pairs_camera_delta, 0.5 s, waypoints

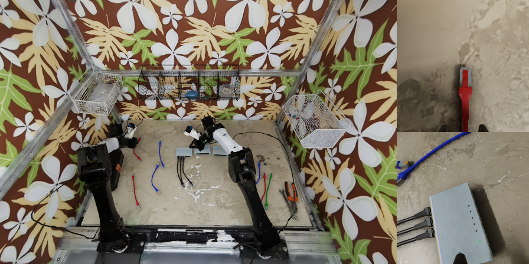R -44 88 1004, -71 44 54, 27 -55 79, 0. L -409 64 1084, 16 4 99, 97 16 -17, 24. Camera 886, -2 -65 -76

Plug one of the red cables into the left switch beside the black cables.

L: position x=+5 y=-1 z=+20 rotation rx=+1.5 ry=-0.1 rz=+0.0 grip=+1
